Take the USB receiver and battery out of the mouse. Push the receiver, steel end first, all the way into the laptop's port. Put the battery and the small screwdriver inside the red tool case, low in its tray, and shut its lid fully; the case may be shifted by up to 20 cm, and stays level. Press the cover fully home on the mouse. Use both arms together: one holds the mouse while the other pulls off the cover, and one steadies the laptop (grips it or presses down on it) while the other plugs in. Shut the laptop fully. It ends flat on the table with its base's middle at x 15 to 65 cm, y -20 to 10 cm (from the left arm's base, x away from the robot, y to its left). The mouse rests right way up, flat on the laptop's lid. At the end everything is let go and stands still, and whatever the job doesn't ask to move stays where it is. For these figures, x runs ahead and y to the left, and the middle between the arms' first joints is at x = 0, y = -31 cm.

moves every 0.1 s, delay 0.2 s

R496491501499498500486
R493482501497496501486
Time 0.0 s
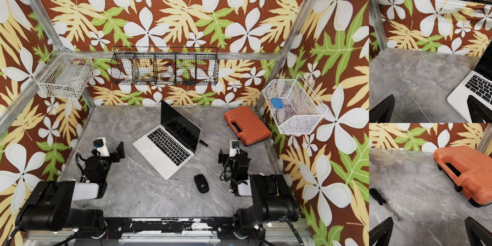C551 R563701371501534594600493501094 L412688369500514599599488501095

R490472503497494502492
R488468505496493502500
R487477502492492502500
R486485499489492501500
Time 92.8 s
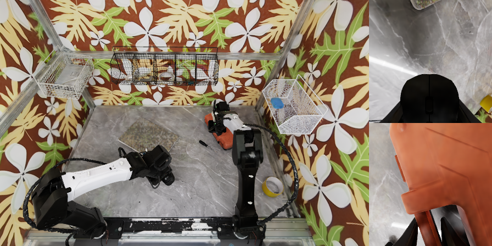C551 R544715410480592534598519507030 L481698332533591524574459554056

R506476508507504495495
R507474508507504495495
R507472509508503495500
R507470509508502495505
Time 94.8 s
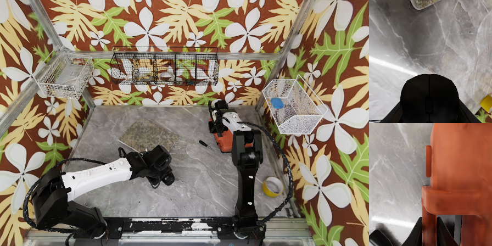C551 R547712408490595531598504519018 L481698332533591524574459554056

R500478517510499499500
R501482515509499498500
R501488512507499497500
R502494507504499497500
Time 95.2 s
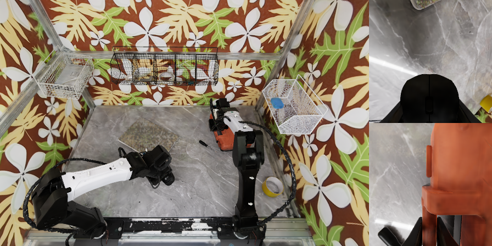C551 R546708410488593535598506519018 L481698332533591524574459554056

R503499503502499497500
R503502501
R502502500
R502502499
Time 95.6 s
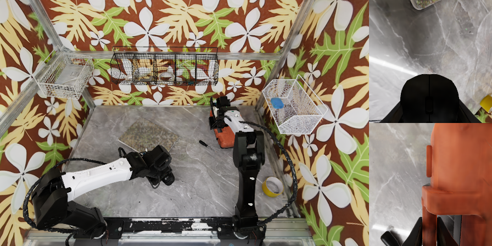C551 R546705412488591540598505519018 L481698332533591524574459554056

R502502499
R501502499
R500502499
R500502499
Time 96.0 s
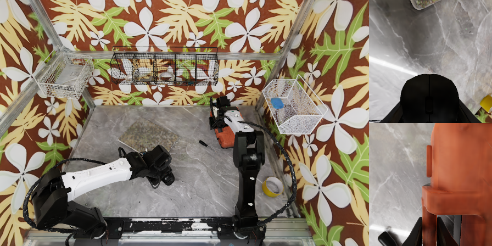C551 R547705412489591540598503520018 L481698332533591524574459554056

R499506499
R499510499
R499514498
R499518497
R498521496
R498521496
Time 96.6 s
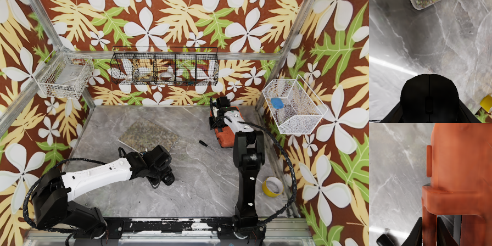C551 R547705413489590542598502520018 L481698332533591524574459554056

R498518497
R497519497
R495520496497500502500
R494521496497500502500
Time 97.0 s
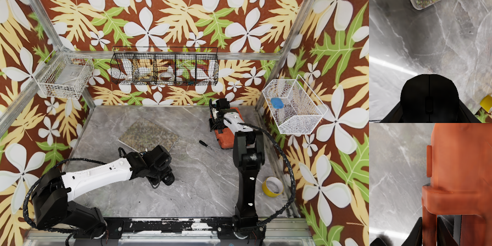C551 R548708413491590542598500520018 L481698332533591524574459554056

R493523495497500503500
R492525495497500503500
R491526495496500504500
R492524494496500504500
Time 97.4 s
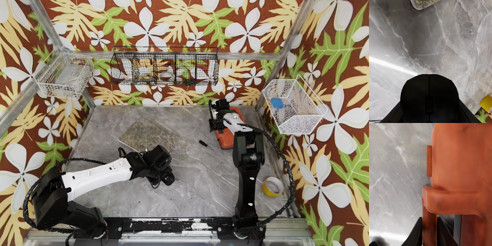C551 R548709413493590543598498519018 L481698332533591524574459554056

R492522494495500505500
R492522494495499505500
R492521494495500505500
R492521494495500505500
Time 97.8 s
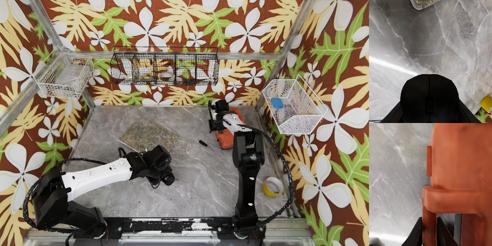C551 R548710413493590544598498519018 L481698332533591524574459554056

R492521494495500505500
R492521494495499505500
R493520494495500504500
R494519494495500504500
R495517495495500503500
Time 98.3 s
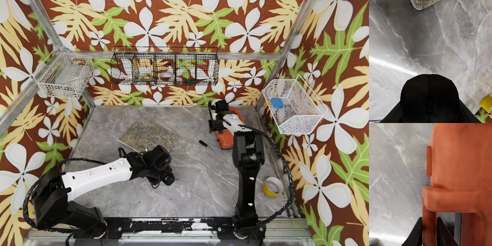C551 R548710413493589544598498519018 L481698332533591524574459554056

R496515495496500502500
R497510495496501502500
R498506495497501502500
R498504495497501502500
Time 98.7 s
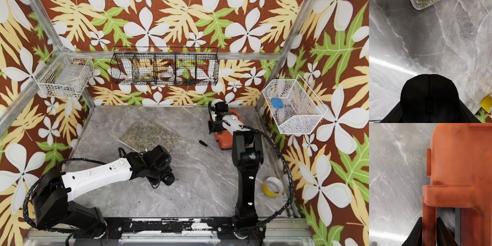C551 R547713413491590543598500520018 L481698332533591524574459554056

R498504495497501501500
R498504495497501501500
R498504495497501501500
R498504495497501501500
R498504495
R498504495
R499504495
R499504495
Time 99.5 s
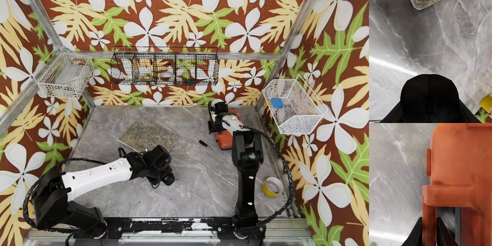C551 R547714413491590543598500519018 L481698332533591524574459554056

R499504495
R499504495
R500503495
R500503496498499501514
R500503496498499500514
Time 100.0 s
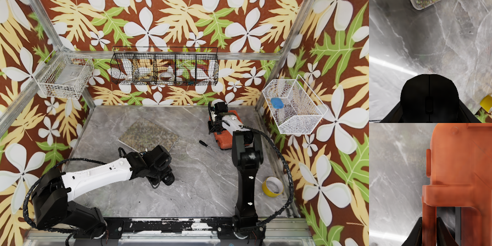C551 R547714413491590543598501519018 L481698332533591524574459554056

R501502497499498499510
R505502500500498496500
R506502500500498496500
R505501500501498496500
